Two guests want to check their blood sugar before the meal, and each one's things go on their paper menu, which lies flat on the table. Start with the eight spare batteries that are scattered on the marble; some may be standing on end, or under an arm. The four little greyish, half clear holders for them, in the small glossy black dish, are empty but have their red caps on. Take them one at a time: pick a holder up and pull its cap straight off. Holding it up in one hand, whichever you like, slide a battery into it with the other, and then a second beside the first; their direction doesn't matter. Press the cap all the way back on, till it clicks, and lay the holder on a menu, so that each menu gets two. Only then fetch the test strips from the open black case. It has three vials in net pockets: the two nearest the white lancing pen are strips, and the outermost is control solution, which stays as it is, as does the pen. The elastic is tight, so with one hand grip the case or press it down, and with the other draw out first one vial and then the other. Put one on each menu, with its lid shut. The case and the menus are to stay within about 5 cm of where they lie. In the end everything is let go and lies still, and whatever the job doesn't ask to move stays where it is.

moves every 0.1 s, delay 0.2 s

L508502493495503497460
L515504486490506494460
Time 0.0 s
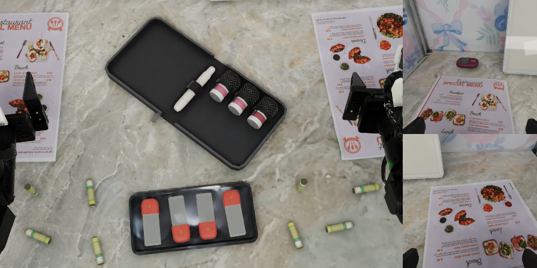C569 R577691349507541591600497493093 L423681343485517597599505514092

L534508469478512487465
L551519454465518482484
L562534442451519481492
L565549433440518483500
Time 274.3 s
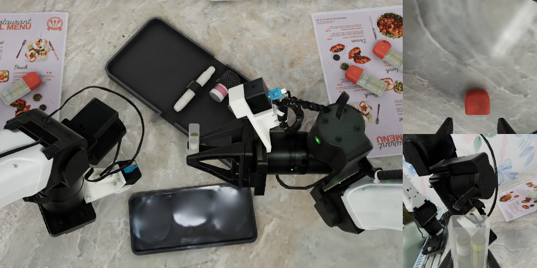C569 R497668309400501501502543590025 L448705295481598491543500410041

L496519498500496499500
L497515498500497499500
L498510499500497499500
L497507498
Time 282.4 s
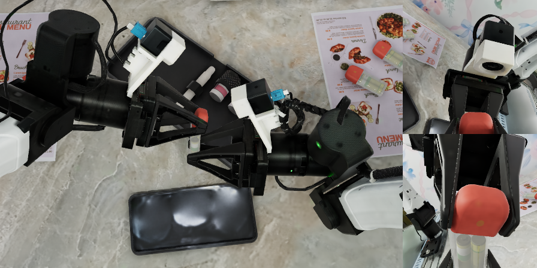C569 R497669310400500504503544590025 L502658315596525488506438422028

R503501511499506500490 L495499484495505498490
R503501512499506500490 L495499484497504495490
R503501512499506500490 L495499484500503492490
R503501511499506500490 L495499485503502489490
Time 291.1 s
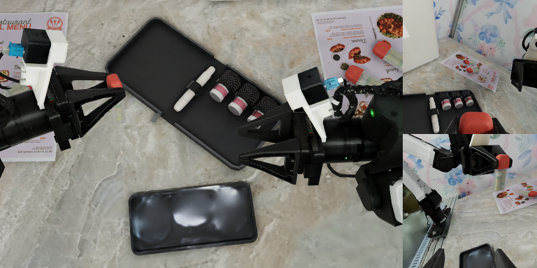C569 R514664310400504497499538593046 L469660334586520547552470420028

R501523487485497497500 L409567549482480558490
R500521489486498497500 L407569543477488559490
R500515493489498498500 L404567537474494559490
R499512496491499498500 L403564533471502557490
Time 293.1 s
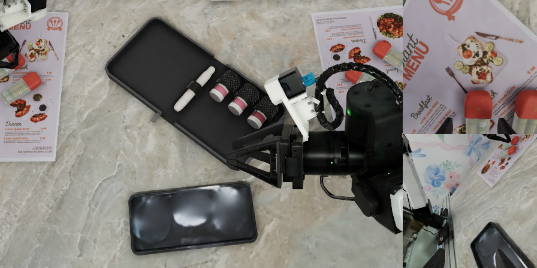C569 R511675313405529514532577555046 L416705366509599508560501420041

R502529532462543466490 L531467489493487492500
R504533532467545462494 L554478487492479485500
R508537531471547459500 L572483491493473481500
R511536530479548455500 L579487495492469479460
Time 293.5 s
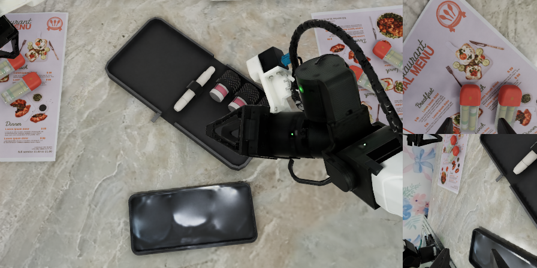C569 R506680323427563527567574509036 L424696366518598506566492425041

R515532530486547453500 L579488500491466478460
R518529531497545451500 L578490506489466478481
R521526531505543448500 L577493509487466477500
R523522529514538448500 L575498510483469478500
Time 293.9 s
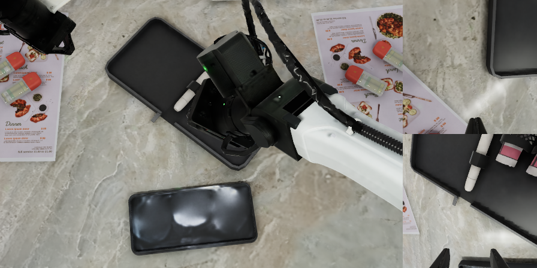C569 R501690332473590533586538467036 L453695364540592503577468445000

R523517528521533448500 L573506510480471479500
R526507521522524457500 L556512511481476484500
R525498517520517465500 L540511512484481489500
R525488509515511476500 L518504514491486495500
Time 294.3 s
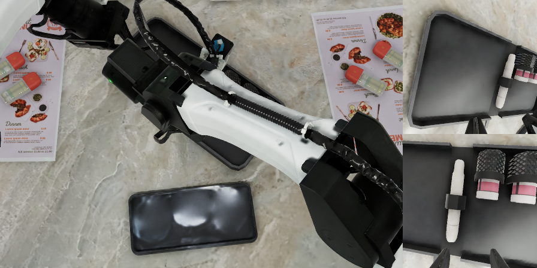C569 R499701342525586545582506443036 L479695364560580499577442472000

R519483507511506484500 L505500514497490498500
R514485503507503489500 L496502513500493501500
R509488502505501491500 L493504511501495503500
R506490502504500493500 L492505510501496504500
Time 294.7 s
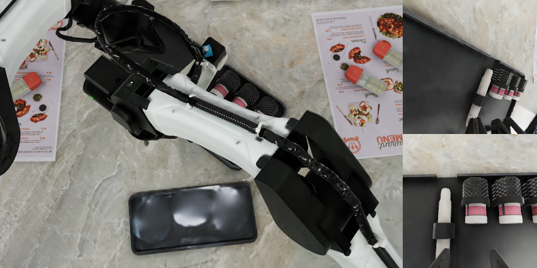C569 R504701344542576550577500436036 L486695364566575497574434484000

R505492501504500494500 L492506510501496504500
R504495500502499494500 L492505509502497504500
R502497500502499496500 L492506508502497504500
L493506506501498503500
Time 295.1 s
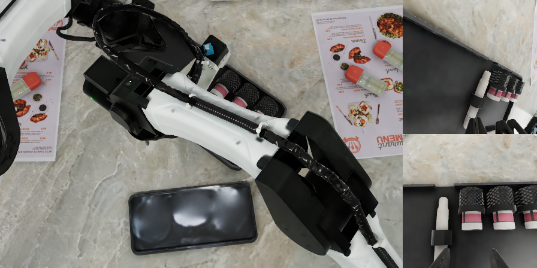C569 R505698344545573552577499436036 L485695365566575499574435485000

L495505504
L498503501
hold
R500502500 L501498500
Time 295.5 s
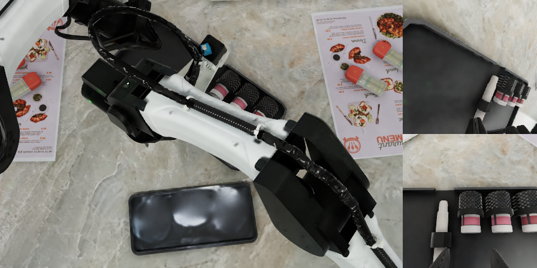C569 R505698344546571554577498436036 L483697367564577500576437486000

R500502500 L501498500
R500502499 L501498499
L501499499
hold
hold
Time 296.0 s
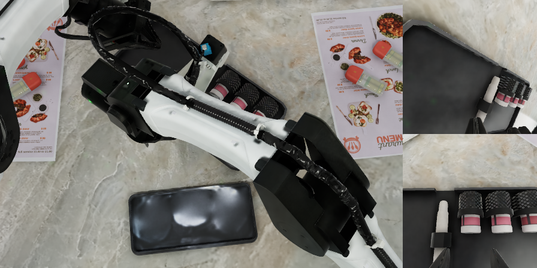C569 R506698344546571553577498436036 L483696367564577501576437486000

hold
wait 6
R500502500 L501503498
R500504500 L501506498
R501509501499499500500 L502516496
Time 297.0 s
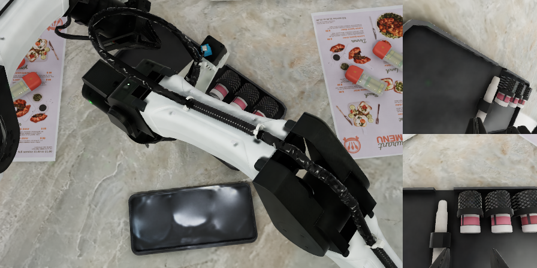C569 R506698344546571553577498436036 L483696367564577501576437486000

R501512502499498500500 L502526495
R502516504499497501500 L502530495
R503516507500497501500 L503530498
R505515512 L503526500
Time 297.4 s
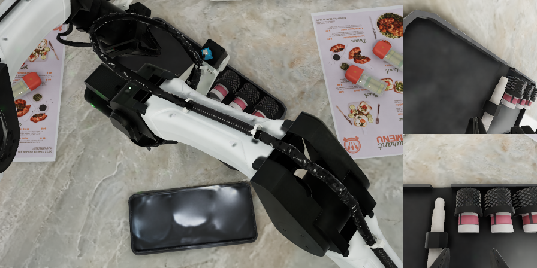C569 R506702344546571553578497437036 L483702365563577499577437487000

R505511516501498502500 L503524501
R507510518 L502522500
R509510518 L501521500
R507508515 L498524496499500503500
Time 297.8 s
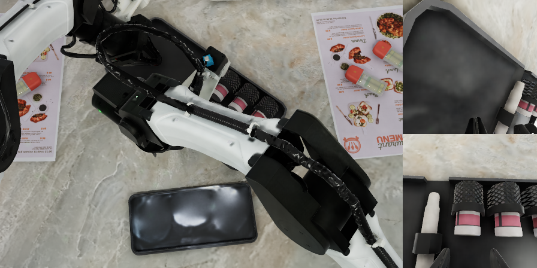C569 R508707346545571554579497439036 L483708366564577501576437486000

R505506511 L495527493497500505500
R503504508 L491533489495499508500
R502504505 L487539486494499511500
R502503504 L482548482492499514500
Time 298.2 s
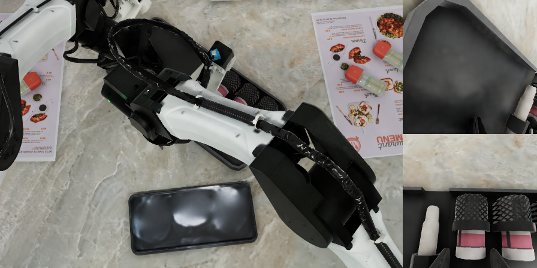C569 R509709349544571555579498439036 L483711365564577501576437486000

R503503503 L479557478490499517500
R503503503 L474566474489498520500
R503503503 L470575471487498523500
R503503502 L466584467486498526500
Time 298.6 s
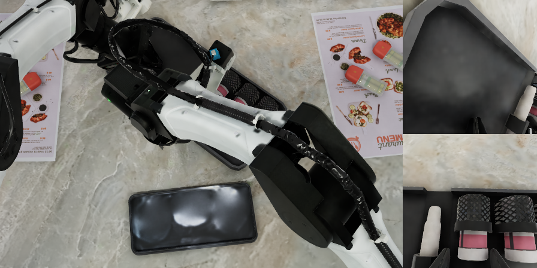C569 R509709349544571556580498440036 L483711365564577501576437486000

R502502502 L461593463483498529500
L457601459482498532500
L454608457481498534500
L453610456481498535500
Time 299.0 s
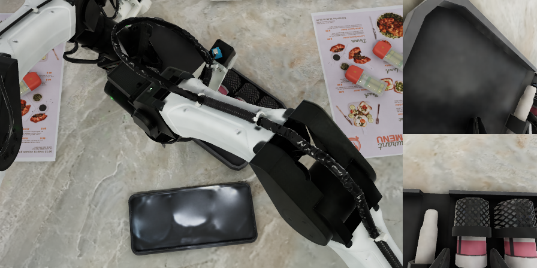C569 R510710350544571555580497439036 L483711365564577501576437486000

L451610455481498536500
L452607456482498535500
L452606456482498535500
L452606456482498535500
L452606456482498535500
L452607456482498535500
L452606456482499535500
L452606456482499535500
L452606456482499535500
R499499500500500501464 L452606456483499535500
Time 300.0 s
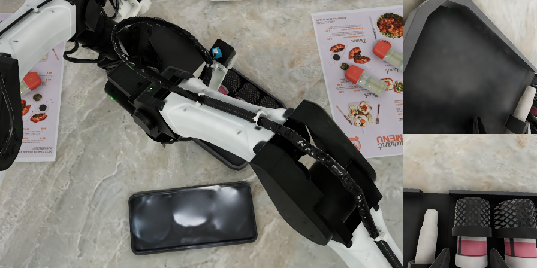C569 R510710350544571555580497440036 L483711365564577501576437487000

R499499500500500501464 L452606456483499535500
R499499500500500501478 L452606456483499535500
R499499500500500501478 L452606456483499535500
R499499500500500501478 L452606456483499535500
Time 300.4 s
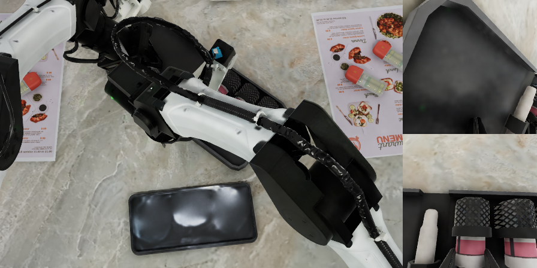C569 R510710350544571555580497440023 L483711365564577501576437487000

R497500497 L452606456483499535500
R494501494499499502490 L452606456483499535500
R488503488498499502490 L452606456483499535500
R485504483496498503490 L452606456483499535500
R480506478495498504490 L452606456483499535500
R475507473494497505490 L452606456483499535500
R472509471493497506490 L452606456483499535500
R472510471493497506490 L452606456483499535500
R472511472493497507490 L452606456483499535500
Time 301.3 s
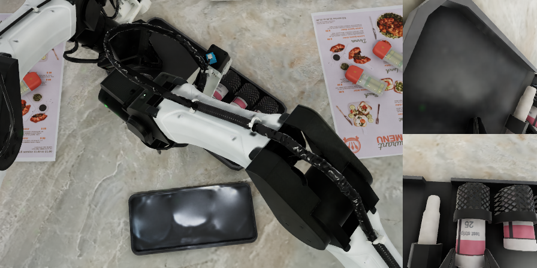C569 R507710345543572554581496441023 L483711365564577501576437487000

R472513472492497507490 L452606456483499535500
R479513477493498506490 L452606456483499535500
R487513482493500505490 L452606456483499535500
R499508490496502501490 L452606456483499535500
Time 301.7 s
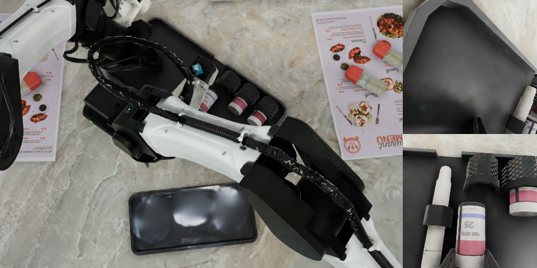C569 R500709341538575555583499444023 L483711365564577501576437487000

R506503496499504499490 L452606456483499535500
R510499500502505497490 L452607456483499535500
R514496503503506495490 L452606456483499535500
R512496502503505495490 L452606456483499535500
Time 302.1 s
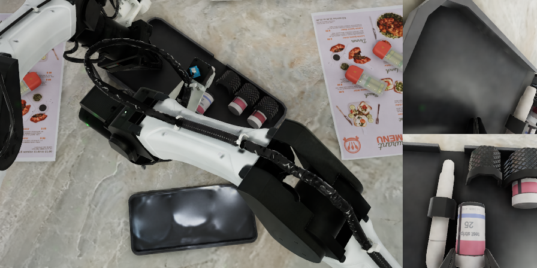C569 R500709340538575554582500443023 L483711365564577501576437487000

R510496502503504495490 L452606456483499535500
R509496501503503496490 L452607456483499535500
R508496502503502496490 L452606456483499535500
R507496502503502496490 L452606456483499535500
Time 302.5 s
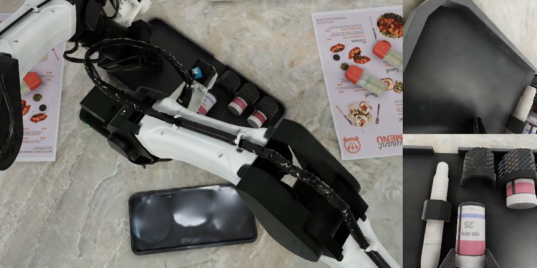C569 R501709340540574554581499441023 L483711365564577501576437487000

R507496502503502496490 L452606456483499535500
R506497502502501497490 L452606456483499535500
R504497501 L452606456483499535500
R502498501 L452606456483499535500
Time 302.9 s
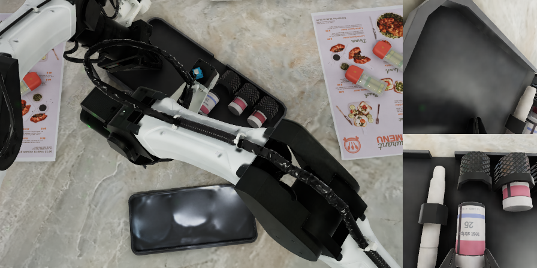C569 R502709340543572554580498440023 L483711365564577501576437487000

L452606456483499535500
L452606456483499535500
L452606456483499535500
L452606456483499535500
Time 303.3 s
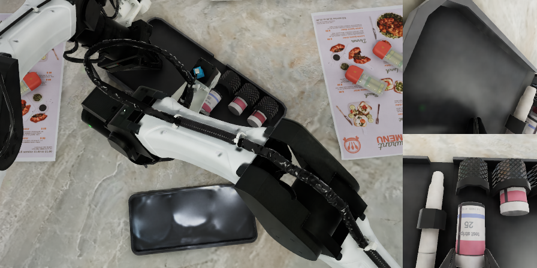C569 R503709341544571555580498440023 L483711365564577501576437487000

R501493499 L452607456483499535500
R502487498 L452607456483499535500
R505472496 L452606456483499535500
R508457496 L452606456483499535500
R520448496 L452606456483499535500
R531446496500500504490 L452606456483499535500
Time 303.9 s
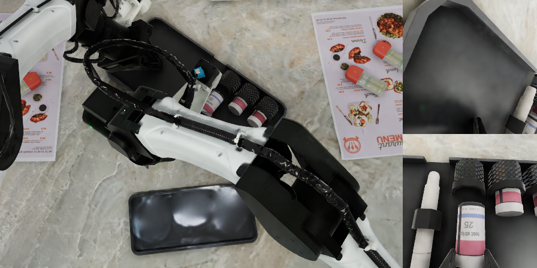C569 R504707340546571554580495440023 L483711365564577501576437487000

R552459494499500503490 L452606456483499535500
R564474493498500503490 L452606456483499535500
R569489492498498504490 L452606456483499535500
R566495494499497506490 L451606456483499535500
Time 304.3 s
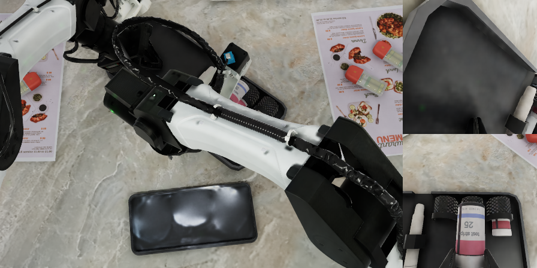C569 R521694338547571552577495437023 L483711365564577501576437487000

R561499495501495507490 L452606456483499535500
R558502497503494507490 L452606456483499535500
R557507499504493506490 L452606456483499535500
R556511501505493506490 L452606456483499535500
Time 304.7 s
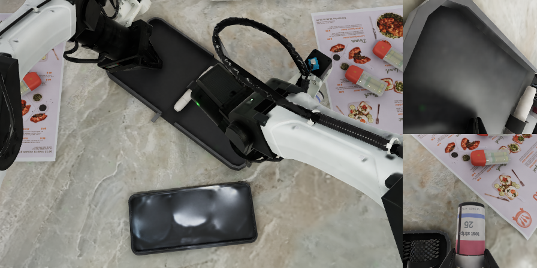C569 R549695333550573548575492435023 L483711365564577501576437487000

R546516505506492505490 L452606456483499535500
R536519509507491505490 L452607456483499535500
R515522515508490505490 L452606456483499535500
R500523518508491505490 L452606456483499535500
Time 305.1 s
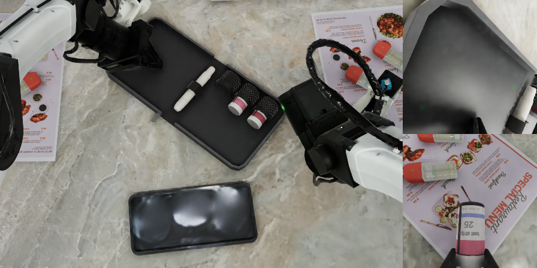C569 R573702327551573545574490434023 L483711365564577501576437487000

R489515521509492506490 L452606456483499535500
R487513518507493505490 L452606456483499535500
R488506514506494505490 L452606456483499535500
R488502512505495505490 L452606456483499535500
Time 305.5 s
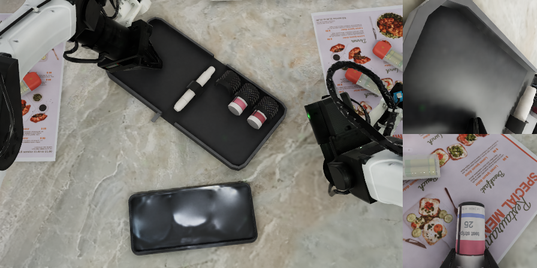C569 R576710329548572549577492437023 L483711365564577501576437487000

R490500510504496505490 L452606456483499535500
R490500508503496504490 L452606456483499535500
R491501507503496504518 L452606456483499535500
R491501507502496504518 L452606456483499535500
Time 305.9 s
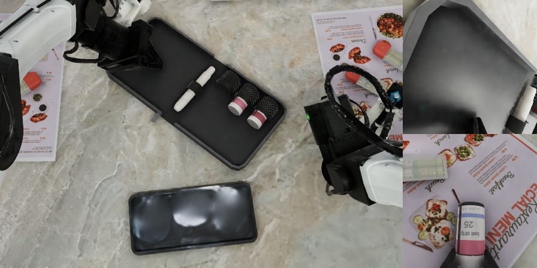C569 R575710330547571552577494437023 L483711365564577501576437487000

R493501505502497503516 L451606456483499535500
R495501503501498502500 L452606456483499535500
R497501501 L452607456483499535500
L452606456483499535500
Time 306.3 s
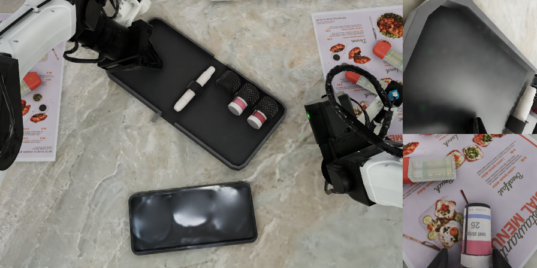C569 R573710332544572554579498439040 L483711365564577501576437487000

R498494497 L452606456483499535500
R497487495 L452606456483499535500
R490472491 L452606456483499535500
R482456490 L452606456483499535500
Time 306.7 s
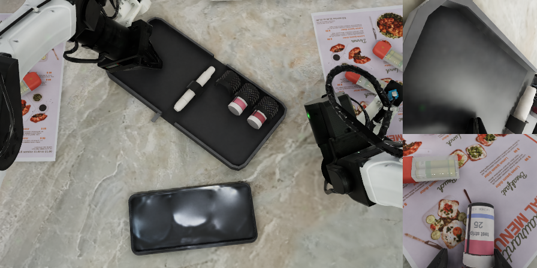C569 R573710331544572553579497439040 L483711365564577501576437487000

R463451496501501501500 L452607456483499535500
R451454500500503501500 L452606456483499535500
R440470501498505499500 L451606456483499535500
R436483500496507498500 L452606456483499535500
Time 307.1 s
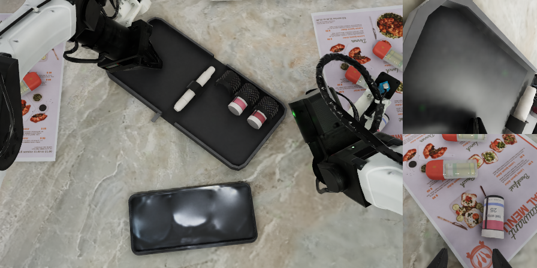C569 R560697332538573557583501444040 L483711365564577501576437487000

R435496499496508496495 L452606456483499535500
R435498501498508495495 L452606456483499535500
R438501503501508495500 L452606456483499535500
R441504504503507494500 L452606456483499535500
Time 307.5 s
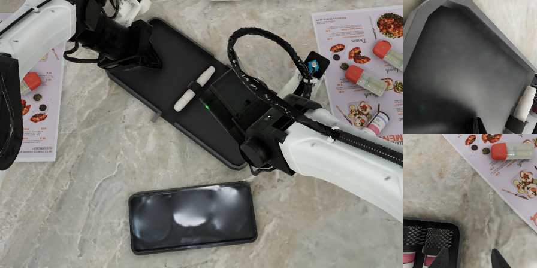C569 R532695335536575555583500444036 L483711365564577501576437487000

R459504502503506494500 L452606456483499535500
R474502500503505494500 L452606456483499535500
R494496497502505494500 L452606456483499535500
R503491498503504494500 L452606456483499535500
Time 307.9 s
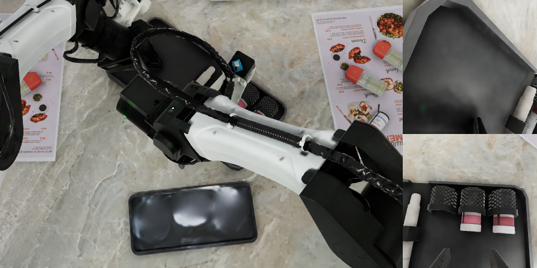C569 R512700337538575554582500442036 L483711365564577501576437487000

R507490498503503495500 L452606456483499535500
R507491498503502495500 L451607456483499535500
R505491498502502495500 L451606456483499535500
R505491498502502495500 L452606456483499535500
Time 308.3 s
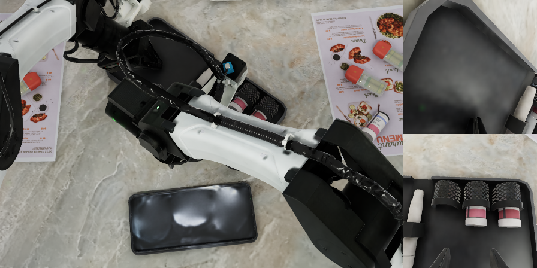C569 R512700337540574554580500440036 L483711365564577501576437487000

R504493499502501496500 L452606456483499535500
R503496499 L452607456483499535500
R503499499 L452606456483499535500
L451606456483499535500
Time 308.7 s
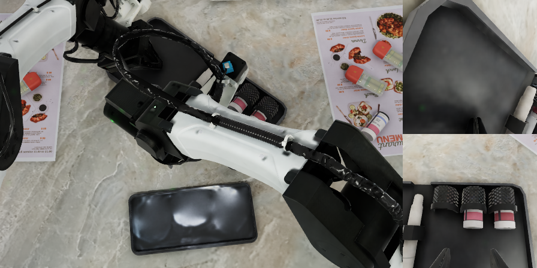C569 R513698337543572555579498439036 L483711365564577501576437487000

L452606456483499535500
L452606456483499535500
L452606456483499535500
L452606456483499535500
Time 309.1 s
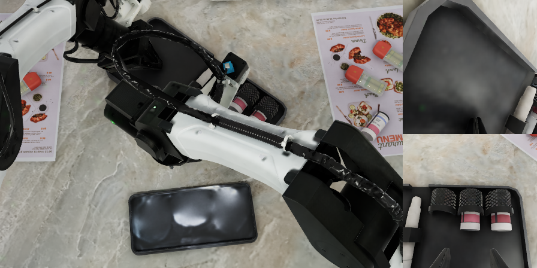C569 R513698337544571555579498439036 L483711365564577501576437487000

L452606456483499535500
L452606456483499535500
R500503500 L450609454482499536500
R500505501 L448612453482499537500
R501510502 L445617449480499539500
R502516503 L442621446479499541500
R505520505 L441623445479499541500
R506521508 L440624444479499542500
R509519512 L440624444479500542500
R510517515 L440624444479500542500
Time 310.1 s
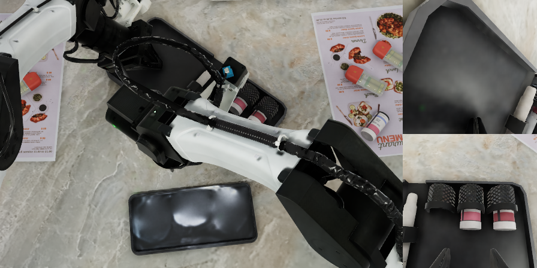C569 R513702337544571555580497439036 L483711365564577501576437487000

R512516517 L440624444479500542500
R512515517 L440624444479500542500
R509513513 L440624444479500542500
R507510510 L440624444479500542500
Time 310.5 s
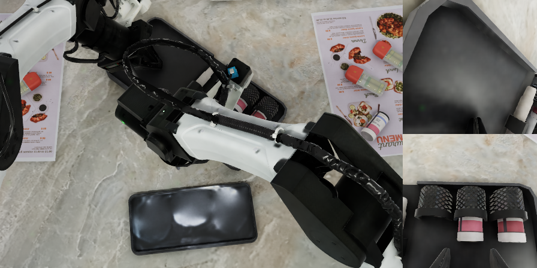C569 R516707341544571555579498439036 L483711365564577501576437487000

R504506507 L440624444479500542500
R503504505 L440624444479500542500
R503503504 L440624444479500542500
R504504503 L440624444479500542500
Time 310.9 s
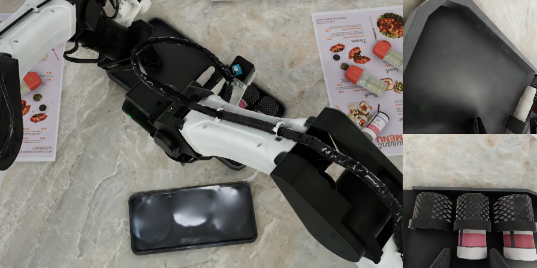C569 R517709342543571556580499439036 L483711365564577501576437487000

R504504503 L440624444479499542500
R504503502 L440624444479500542500
R503502501 L440624444479500542500
L440624444479500542500
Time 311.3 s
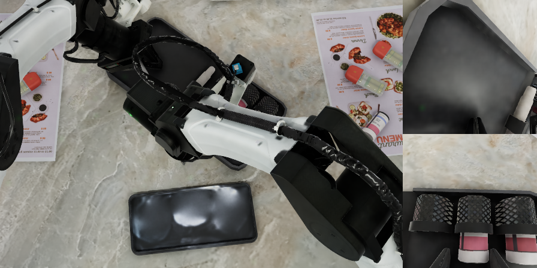C569 R517709343544571555580498439036 L483711365564577501576437487000

L440624444479500542500
L440624444479500542500
L440624444479500542500
R499500500500501501465 L440624444479500542500
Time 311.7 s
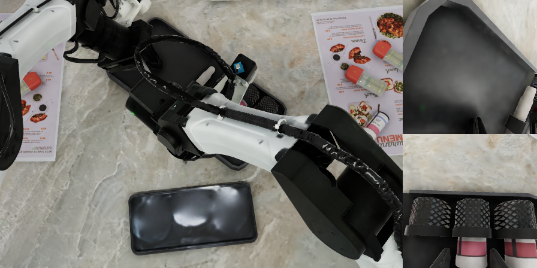C569 R518709343544571555580498440036 L483711365564577501576437487000

R499501500500501501465 L440624444479500542500
R499500500500501501478 L440624444479500542500
R499500500500501501478 L440624444479500542500
R499500500500501501478 L440624444479500542500
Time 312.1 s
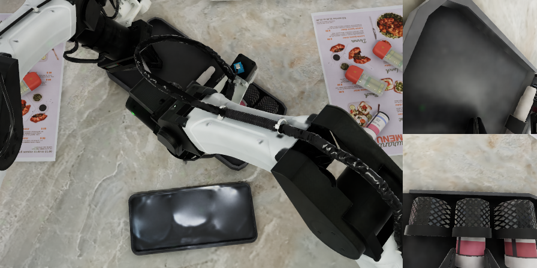C569 R518709343544571555580498440024 L483711365564577501576437487000

R496501497499500501490 L440624444479500542500
R494502494498500502490 L440624444479500542500
R489504489497499503490 L440624444479500542500
R485505484496499503490 L440624444479500542500
R480507479494498504490 L440624444479500542500
R476508475493497505490 L440624444479500542500
R474510473493497505490 L440624444479500542500
R474511473493497506490 L440624444479500542500
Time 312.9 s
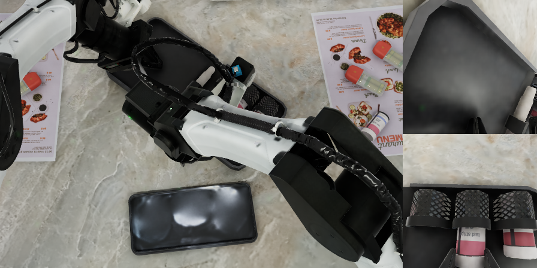C569 R516709340543572554580497440024 L483711365564577501576437487000

R474512474492497506490 L440624444479500542500
R475514475492497507490 L440624444479500542500
R480513479492498506490 L440624444479500542500
R486513483493499505490 L440624444479500542500
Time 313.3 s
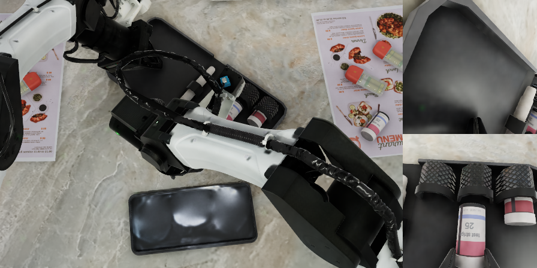C569 R510709336540574554582498442024 L483711365564577501576437487000

R494508490496501502490 L440624444479500542500
R501503495499503499490 L440624444479500542500
R504500498501503497490 L440624444479500542500
R508496500503504496490 L440624444479500542500
